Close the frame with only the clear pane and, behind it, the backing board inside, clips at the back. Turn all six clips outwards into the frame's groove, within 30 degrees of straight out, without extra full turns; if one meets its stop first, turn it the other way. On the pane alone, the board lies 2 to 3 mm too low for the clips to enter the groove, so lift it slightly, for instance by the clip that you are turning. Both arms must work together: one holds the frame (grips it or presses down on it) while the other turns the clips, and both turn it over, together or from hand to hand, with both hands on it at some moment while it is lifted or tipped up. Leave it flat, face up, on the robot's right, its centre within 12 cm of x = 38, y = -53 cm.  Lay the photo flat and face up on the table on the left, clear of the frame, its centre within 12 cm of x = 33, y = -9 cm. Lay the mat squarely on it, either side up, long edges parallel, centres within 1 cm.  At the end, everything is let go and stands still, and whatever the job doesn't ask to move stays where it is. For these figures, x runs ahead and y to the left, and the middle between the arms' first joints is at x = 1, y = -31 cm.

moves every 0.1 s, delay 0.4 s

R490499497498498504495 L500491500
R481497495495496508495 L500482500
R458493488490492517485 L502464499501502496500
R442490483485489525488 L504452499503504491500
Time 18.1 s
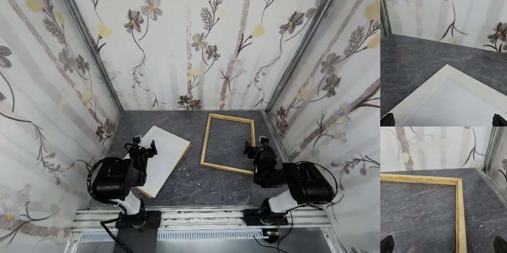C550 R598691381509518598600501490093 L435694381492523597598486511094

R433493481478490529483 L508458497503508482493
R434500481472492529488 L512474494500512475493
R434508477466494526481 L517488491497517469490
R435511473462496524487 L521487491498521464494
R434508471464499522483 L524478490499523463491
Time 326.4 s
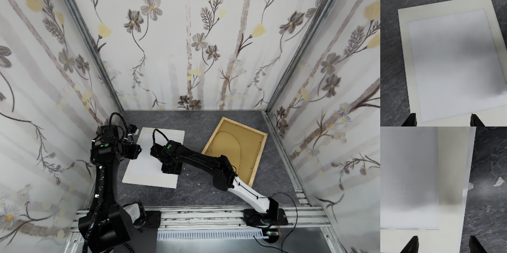C550 R480712341499600500600501491045 L433672356517582555596500472051

R501504500
R502508499
R502511497
R504516495
R502512496500501502500
R498501498502501504500
R495495499502501506500
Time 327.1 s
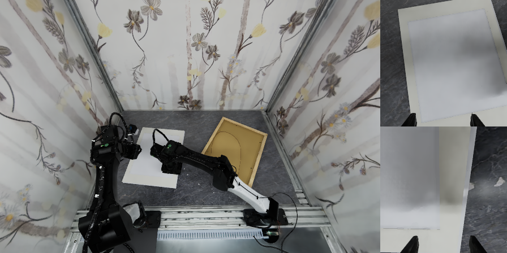C550 R480713340500600500600501491045 L433672356517582555596500472051

R496498499502501504500
R496500499501501504500
R496502499501501503500
R497505499
R498506498
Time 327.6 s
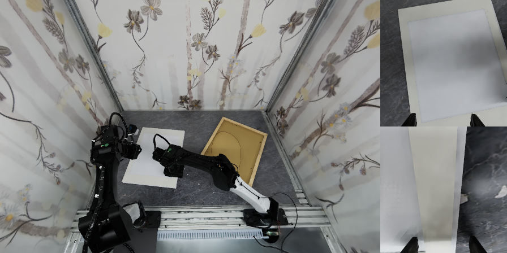C550 R482720339502600499599498490045 L433672356517582555596500472051

R498507498
R497508498
R498508498
R498508498
R498508498
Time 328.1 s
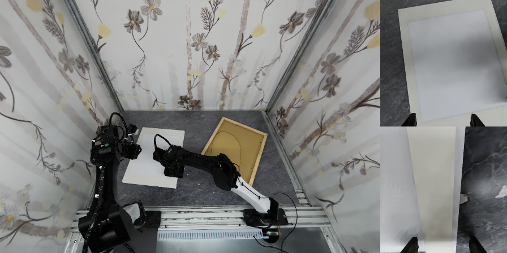C550 R482720339501600500599499489045 L433672356517582555596500472051

R498508499
R498508498
R498508498
R498508498
R498508499
R498508498
R498508498
R498508498
R498508499
R498508498
R498507498500499501475
R498505498500499501475
R501505498500500500487
R502506498
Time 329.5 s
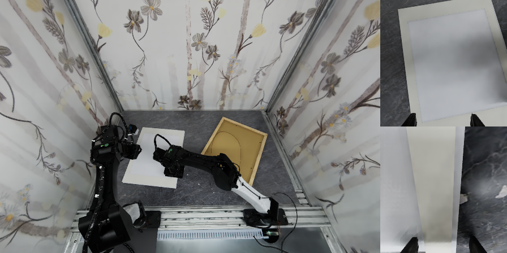C550 R482720339501600500599499488045 L433672356516582555596500472051

R502506498
R502506498
R502505498499500499506
R502504498
R502501498
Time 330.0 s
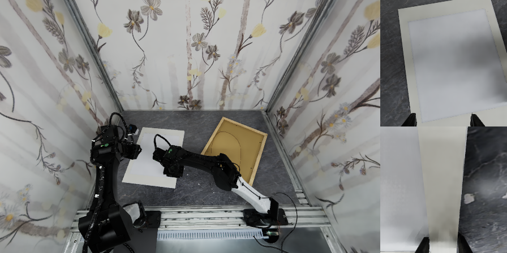C550 R481720339499600500599501489024 L433672356516582555596500472051

R502498498
R502493498
R501487499
R501480499
R501473499
R499474499
R500478499
R502487499
R502493499
R501496499
R500496499
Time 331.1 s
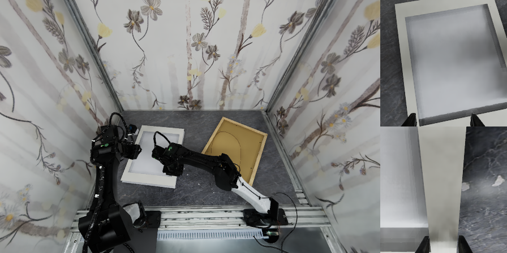C550 R481714339498600500599502489024 L433672356516582555596500472051

R499495500
R498495500
R498495500
R498496500
hold
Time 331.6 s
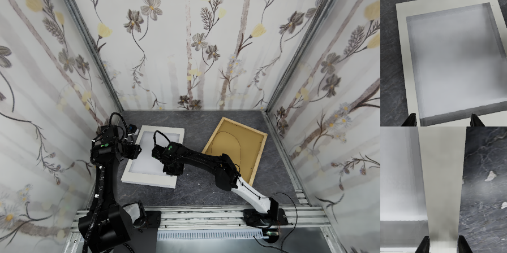C550 R482713339500600500599500489024 L433672356516582555596500472051

hold
hold
hold
hold
R503498500
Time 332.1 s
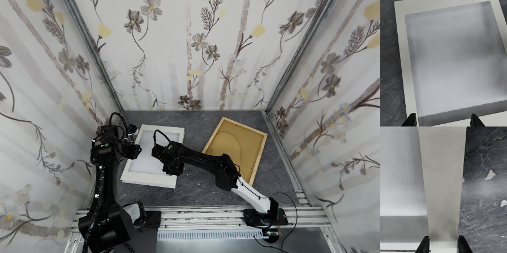C550 R482712339499600500599501489024 L433672356516582555596500472051

R506495500
R515489500
R523481500
R528470501502499504500
R529461505503499506500
R538463507503499507500
R546470508503499507500
R555478506503498505500
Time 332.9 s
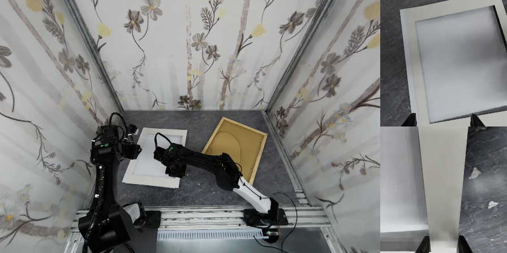C550 R487715337505600497599495489024 L433672356516582555596500472051

R555480506503498506500
R554481506503497506500
R555482506503497506500
R554485505503496505500
R554488504503496505500
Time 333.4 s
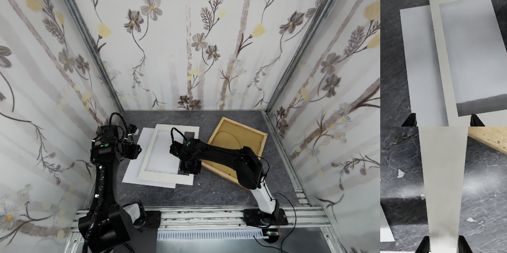C550 R508706338504600497599495487024 L433672356516582555596500472051

R556492502503497504500
R559496502503497503500
R562498502503497503500
R562500502503497503500
R563500502503497502500 L506504502499500500500
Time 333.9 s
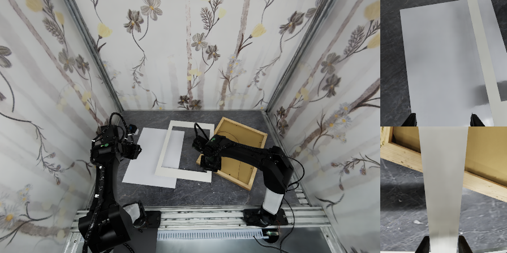C550 R532701340502600498599498485024 L433672356516582555596500472051

R562501501503496502500 L513508504498499500500
R563502501503495501500 L531520511495497500500
R564503500503495501500 L547531516492495499500
R561503500502494500500 L554541518491492499500
R559503499502493500500 L551544520491487500500
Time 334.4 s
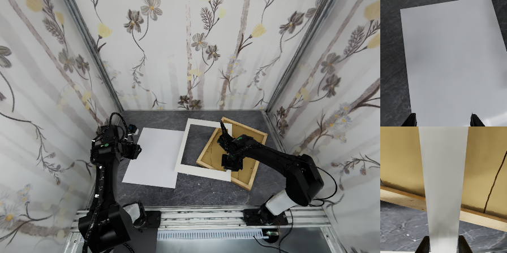C550 R558701342501600499598499480024 L433672356516582555596500472051

R558503499502492499500 L551542523495484501500
R559504497502493499500 L553541525498483502500
R547503497502492499500 L552541525501483502500
R535503497502492499500 L550539526503483502500
R517502498502491499500 L542537524504484501500
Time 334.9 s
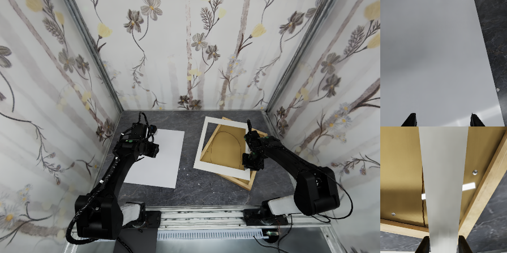C550 R585702343500600499597500476024 L455683362517587546595497470051

R506502498502492500500 L537533523506486500500
R501502498501494500500 L524527520507489499500
R501502497501496500500 L515525518508491499500
R500502497 L506519512506494499500
R500502497 L501518505504496501500
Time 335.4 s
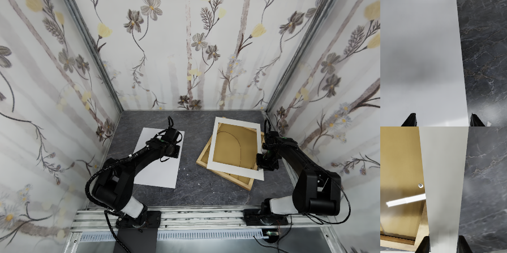C550 R601702344500600499598499478024 L478701369509590543598499481051

R500502497 L498515499502497502500
L497512497501498502500
L496510496500499503500
L496510495499499503500
L495511494498499503500
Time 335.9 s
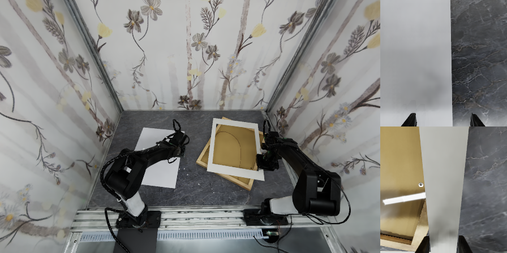C550 R601703343500600499598500482024 L484708375508587549599498488051

L495511494498499503500
L496510494498499503500
L497506495
L499502498
hold
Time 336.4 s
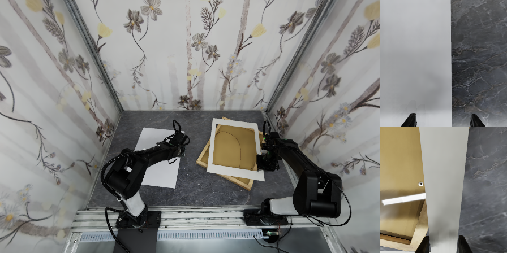C550 R601703343501600500599500483024 L484709376508586550599498489051

hold
hold
L500504499
L501507499
L502513499
